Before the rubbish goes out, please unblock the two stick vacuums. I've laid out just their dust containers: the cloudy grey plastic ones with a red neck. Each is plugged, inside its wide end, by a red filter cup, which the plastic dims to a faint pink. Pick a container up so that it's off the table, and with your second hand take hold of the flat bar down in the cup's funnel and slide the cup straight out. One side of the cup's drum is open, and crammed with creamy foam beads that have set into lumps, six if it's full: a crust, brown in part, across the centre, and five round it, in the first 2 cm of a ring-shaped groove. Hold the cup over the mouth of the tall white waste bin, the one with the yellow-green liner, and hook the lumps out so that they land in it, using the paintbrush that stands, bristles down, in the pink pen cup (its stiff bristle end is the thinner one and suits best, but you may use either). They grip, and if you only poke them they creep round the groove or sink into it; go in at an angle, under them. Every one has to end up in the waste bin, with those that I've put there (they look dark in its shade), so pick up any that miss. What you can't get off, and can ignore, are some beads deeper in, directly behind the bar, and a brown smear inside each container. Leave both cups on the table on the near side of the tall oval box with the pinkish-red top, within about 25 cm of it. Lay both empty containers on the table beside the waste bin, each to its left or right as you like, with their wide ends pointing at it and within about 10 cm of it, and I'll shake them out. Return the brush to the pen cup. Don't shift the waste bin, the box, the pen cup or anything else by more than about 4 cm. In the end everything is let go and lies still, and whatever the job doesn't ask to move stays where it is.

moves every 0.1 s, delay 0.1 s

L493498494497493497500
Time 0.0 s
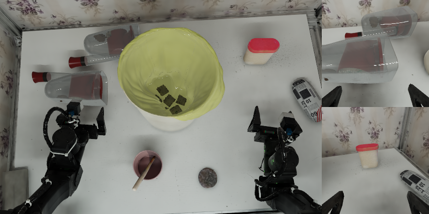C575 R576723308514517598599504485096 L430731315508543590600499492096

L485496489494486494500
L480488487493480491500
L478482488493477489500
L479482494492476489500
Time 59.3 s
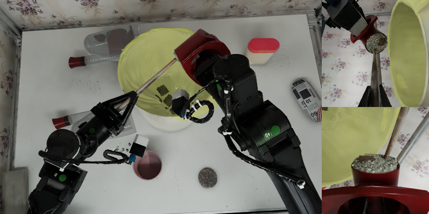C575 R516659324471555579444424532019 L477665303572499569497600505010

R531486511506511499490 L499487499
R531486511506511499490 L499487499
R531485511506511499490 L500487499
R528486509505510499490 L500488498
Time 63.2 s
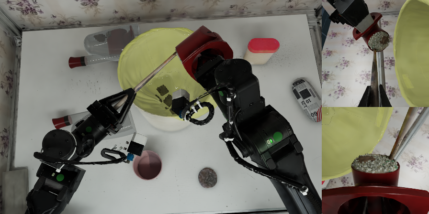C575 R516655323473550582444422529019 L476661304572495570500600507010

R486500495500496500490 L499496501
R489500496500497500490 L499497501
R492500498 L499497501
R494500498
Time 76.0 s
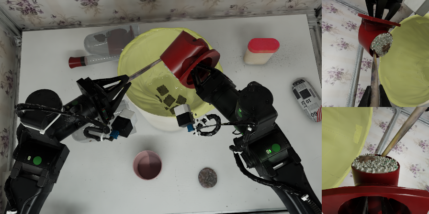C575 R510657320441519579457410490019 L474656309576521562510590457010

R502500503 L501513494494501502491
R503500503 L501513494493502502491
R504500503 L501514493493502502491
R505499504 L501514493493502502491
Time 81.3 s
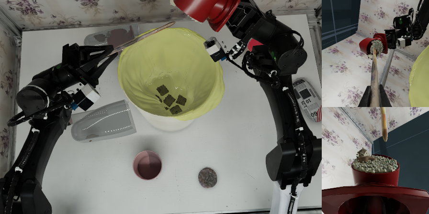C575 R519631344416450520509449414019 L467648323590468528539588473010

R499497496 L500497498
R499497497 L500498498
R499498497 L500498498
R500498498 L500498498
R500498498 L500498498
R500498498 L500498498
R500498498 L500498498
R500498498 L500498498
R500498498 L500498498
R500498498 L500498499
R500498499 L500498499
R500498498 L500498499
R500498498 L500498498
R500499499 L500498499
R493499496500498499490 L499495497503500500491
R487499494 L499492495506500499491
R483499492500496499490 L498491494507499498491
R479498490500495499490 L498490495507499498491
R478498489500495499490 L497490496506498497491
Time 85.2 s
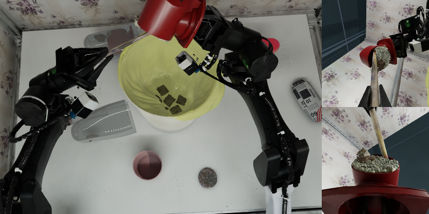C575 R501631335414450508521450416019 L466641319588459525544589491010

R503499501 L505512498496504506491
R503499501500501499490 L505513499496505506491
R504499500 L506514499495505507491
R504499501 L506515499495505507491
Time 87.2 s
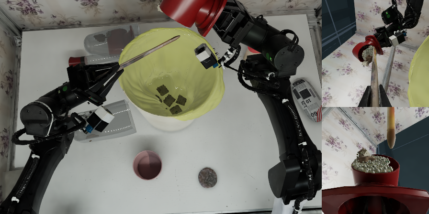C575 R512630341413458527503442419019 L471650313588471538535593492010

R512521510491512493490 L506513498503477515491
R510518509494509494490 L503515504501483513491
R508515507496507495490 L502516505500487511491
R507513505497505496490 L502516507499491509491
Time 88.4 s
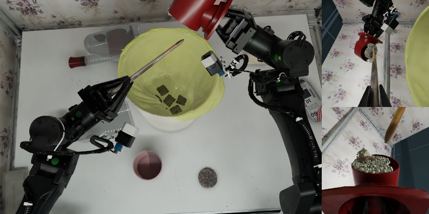C575 R516636341415471544485433427019 L475652307579487560512599506010

R504505501 L500492500
R504505501 L500490500
R503504501 L501489499503501499491
L501490499503501499491
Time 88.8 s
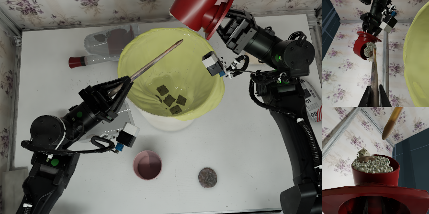C575 R517637342415472545483433428019 L475653308578488561511599506010

L501495499
R499499498 L501498499
R499498498
R499498498
R499498499
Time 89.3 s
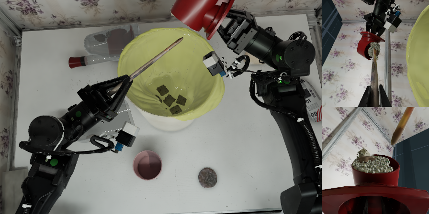C575 R518638342415473546483433428019 L475651308578487561511599507010

R499498499
hold
hold
hold
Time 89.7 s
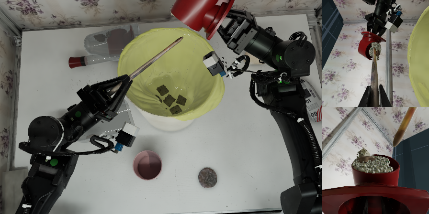C575 R518638342415473546483433428019 L475650308578486561512599508010

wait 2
R499499499 L500501502
R498499499 L499501503
R495499497501498500490 L499500503500499499491
R492499496 L498498503
R489500495500497500490 L498497503501498499491
R485501494500496499490 L498496503501498499491
R482501493500495499490 L497495503502498498491
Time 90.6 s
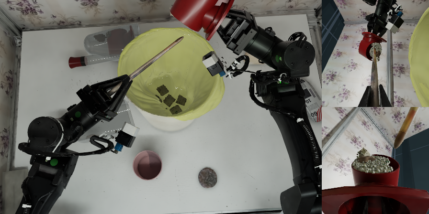C575 R517637341415472545483434427019 L475650307578485561512599509010

R482501493500495499490 L497494504503497498491
R482501493500495500490 L496493505503497498491
R481501493500495500490 L495494505502496498491
R479501491500495500490 L495496506501496498491
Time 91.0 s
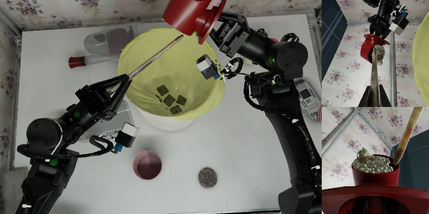C575 R512637339413472541486434426019 L475648307578482560513598513010

R477501491499495500490 L495496507501495498491
R477502490499494499490 L495496507501495498491
R476502490499494499490 L495497507501495498491
R481502492499495499490 L495498507500496498491
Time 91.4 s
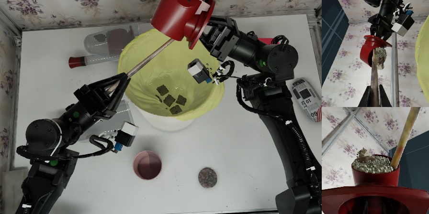C575 R506637336412472537489434425019 L475646307577480561514598515010

R484502493499496499490 L496500506499496499491
R483502492499495499490 L496502506499497499491
R483503492499495499490 L497504506498497500491
R484503492499495499490 L498505506497498500491
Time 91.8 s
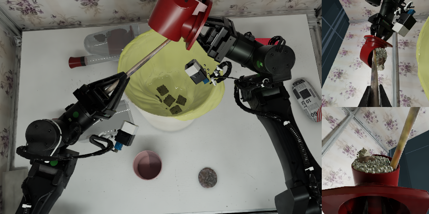C575 R506637336412471538490434426019 L474646308576480562514598515010

R485503492499495499490 L498507506496498500491
R485503492499495499490 L498508506495498501491
R486503493499495498490 L498510506495498501491
R487503493499495498490 L499511506494498501491
R487503493499495498490 L499512506494498501491
R488503493499495499490 L499513507493498501491
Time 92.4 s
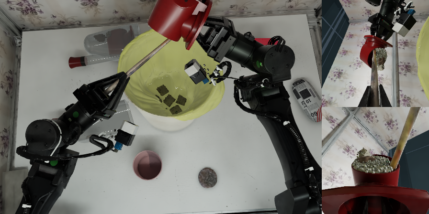C575 R505637336412471538490434426019 L474646308576480562514598515010

R489502493500495499490 L499514507493498502491
R489502494500496499490 L499515507492498502491
R490502494500496499490 L499517507492498502491
R491503494500496499490 L499518507491499502491
R492502495500496499490 L499519507491499502491
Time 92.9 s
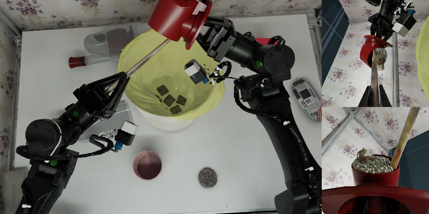C575 R506637336412471538489434426019 L474646308576480562514598515010

R493503496500496499490 L500520507490499503491
R494502496500497499490 L500521507490499503491
R495502497500497499490 L500522507489499503491
R497502497500497499490 L500524507489499503491
R499502499 L500521506490499503491
R502502501500499499490 L500520506491499502491
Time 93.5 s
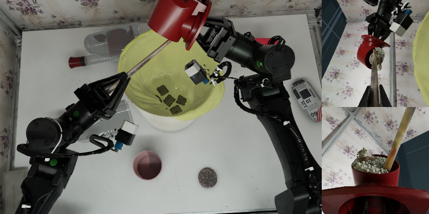C575 R505637336412472537490434426019 L474648308576483562513598512010

R505502502500500499490 L500522506490499503491
R507501503500501499490 L500523506490499503491
R513501506500502499490 L501524505489500503491
R519500509500504500490 L502525504489501503491
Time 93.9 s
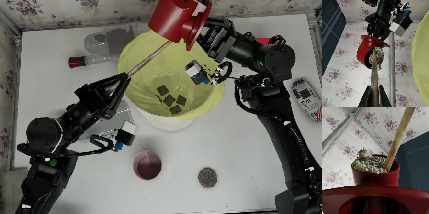C575 R506637336411472537490434426019 L475648308577483562512599511010

R520502512494507501490 L498523502488499505491
R518505513488510502490 L495521500488498505491
R512509509482512503490 L492513496491496506491
R509513506479513503490 L490501492495495505491
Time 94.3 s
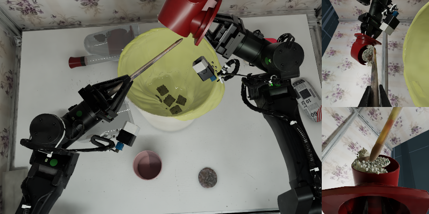C575 R511637339414474544485431429019 L475653308578491562509600502010

R509519504477514503490 L490494490498495505491
R508525505476515502490 L490493492498494505491
R507532504475514501490 L492498495498494505491
R506535504476513500490 L494503497497494505491
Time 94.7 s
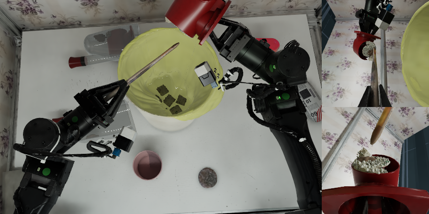C575 R515638337421480558478420444019 L473651305576495565506600501010

R506532504480511500490 L496505499497494505491
R505529502483509499490 L498505499498495504491
R503526500486507499490 L498503499499496504491
R502523498488506499490 L497502498500496503491
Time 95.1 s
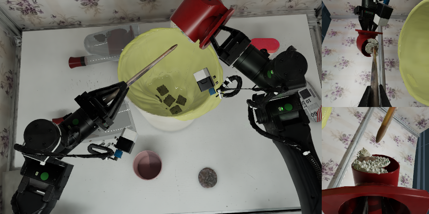C575 R517643337428491569472413459019 L473652304574499567502600499010

R501521497489504499490 L498501498500496503491
R500519496490504499490 L498499497500497502491
R500519496491504499490 L498499497500497502491
R499518496492503499490 L497499498500497502491
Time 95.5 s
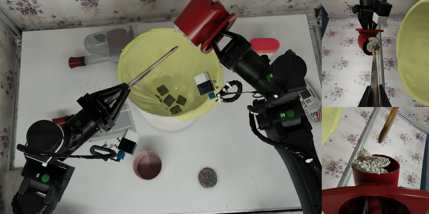C575 R519646335431497573470411467019 L474653303574501568500600498010

R498515498493501500490 L497498498500497501491
R498513500495500500490 L497498499
R497512501496500500490 L496497499
R497511501496500500490 L496497499
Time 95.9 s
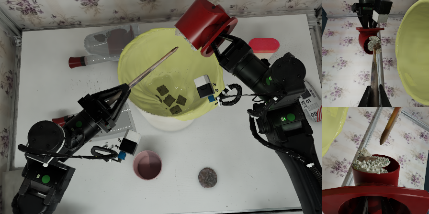C575 R519648335433500574468410471019 L474653303573502568500600498010

R497511501496500500490 L497497499
R497509500497499500490 L497497499
R497507500 L498498499
R498504500
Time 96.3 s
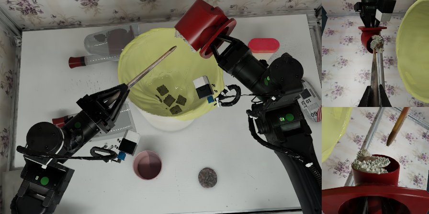C575 R519650335433502574468409473019 L474652303572502569499600498010

hold
hold
hold
hold
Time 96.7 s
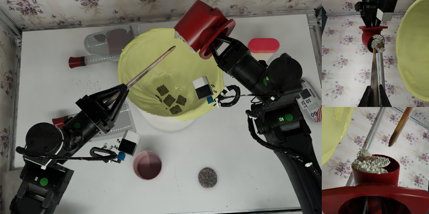C575 R518650335433502574468409474019 L473652303572502570499600498010

R496500499 L500500501501500500491
R492500497500498500490 L499498502
R487500495500497500490 L499498502502499500491
R485501494500496500490 L499497503
R485500494500497500490 L499497503502498499491
R487500495500497500490 L498496503502498499491
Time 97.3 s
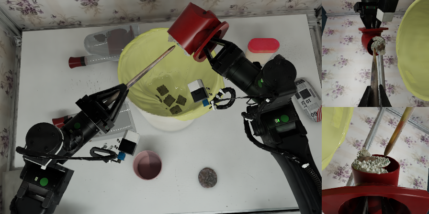C575 R514650333430502572469409473019 L473652303571502570499600499010

R490500496 L498497503
R492500497500498500490 L499498502
R495500498 L499499502501499500491
R495500498 L499500502500499500491
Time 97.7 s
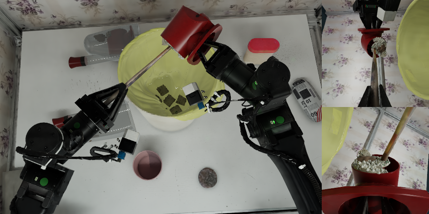C575 R511650331429502570470409472019 L473652304570502571499600499010

R495500498 L499502502
R494500498 L500504501499499500491
R494500497 L500505501498499501491
R493500497500497500490 L500506501
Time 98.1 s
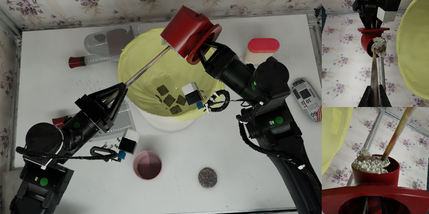C575 R511650331430502571469409472019 L473652304570502571499600499010

R493500496500497500490 L500508501497500501491
R493500496500497500490 L500508501496500501491
R493500496500497500490 L500509501496500501491
R494500496500497500490 L500510501496500501491
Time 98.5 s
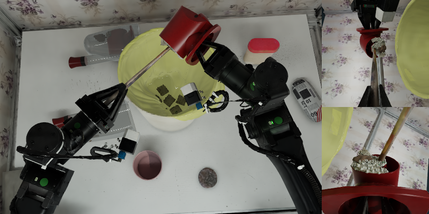C575 R510650331430502571469409473019 L472653304570503572498600498010

R496499497 L500512500495500502491
R497499498 L501513500494501502491
R502499500501499500490 L501514499494501502491
R507498503 L501512499495502502491
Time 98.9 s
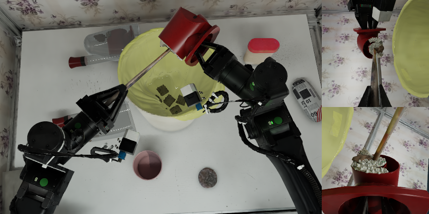C575 R510651331428503570470409473019 L472655303570506571497600495010

R513493510506500501490 L501504498498508501491
R516488514510498502490 L500498497501513501491
R516488515510499502490 L501495497502513500491
R515493518509499501490 L503495503502512500491
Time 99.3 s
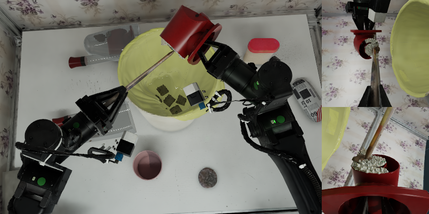C575 R512649331427499569471410468019 L472655303573507568496600494010

R513496517507499500490 L506497506501510501491
R513496517507499500490 L506496509502508501491
R514494516507500500490 L504496509502507500491
R513491514507501500490 L503498507501506500491
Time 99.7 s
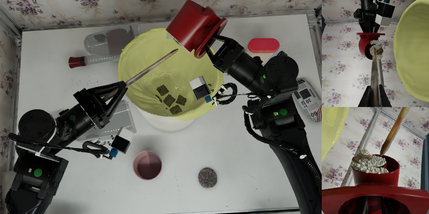C575 R515650335426496567473411465019 L473652304578506562495600497010

R512491512507501500490 L502498508501505500491
R511491512507501500490 L502497508501505500491
R512493513507501500490 L502497509501505500491
R511494514506501499490 L501499508501504500491
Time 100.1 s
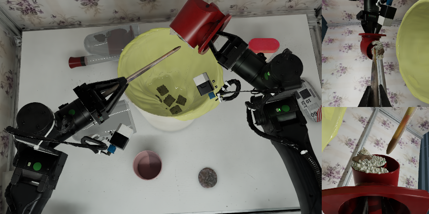C575 R517649337426493567474412461019 L473650306580505560495600499010

R510495512505501499490 L501502506500503500491
R508494509504501499490 L501504504
R507494508504502499490 L500504504
R506494508504502499490 L500503504
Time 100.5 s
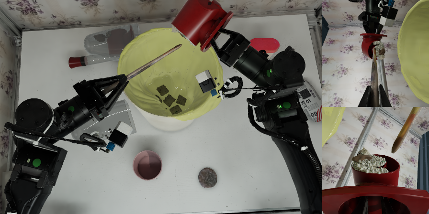C575 R518649338425492566474412460019 L473649307581505559495600499010

R507495508504502500490 L500503504
R506496507503502500490 L500503504
R504500505 L500502502
R502500503
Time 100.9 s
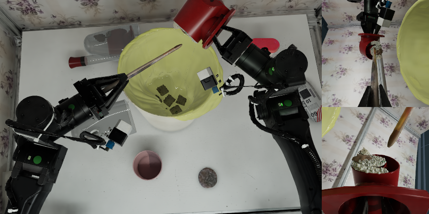C575 R519647339426490566474413458019 L473650308582505558495600499010

hold
hold
hold
hold
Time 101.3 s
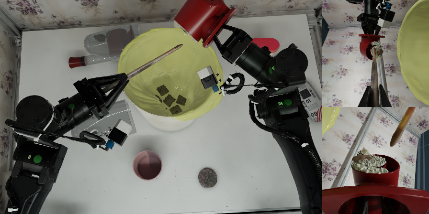C575 R519647340426490566473414457019 L474650308582504557495600499010

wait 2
R500501500 L499499501
R499501500 L499498501501499500491
R495501499500499500490 L499497501
R492501497 L500497501
R488501496500497500490 L499496502502499500491
R486501495500497500490 L499495502503499499491
R482501493500496500490 L499495503503498499491
R479501492500495500490 L499495503503498499491
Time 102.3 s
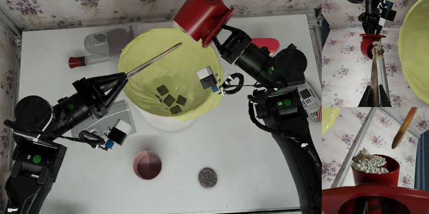C575 R518647339425490566474414457019 L473649308582503557495600501010

R479501492500495500490 L498497503502497500491
R479502492499495499490 L498497504502497500491
R478502491499495499490 L498498504501497500491
R476501489499495500490 L498498504501497500491
